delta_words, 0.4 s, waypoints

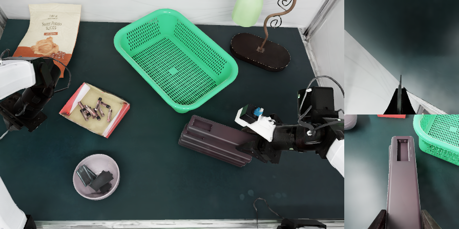R 215 605 252, -61 75 27, 40 0 92, 47. L -415 676 307, -67 71 -21, 71 52 -47, 4. Camera 728, 4 88 47, 100 -5 0

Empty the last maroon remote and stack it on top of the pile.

R left 7 down 13 near 5 tipaway 1 ccw 2 tipleft 4 close 45 L right 0 close 4
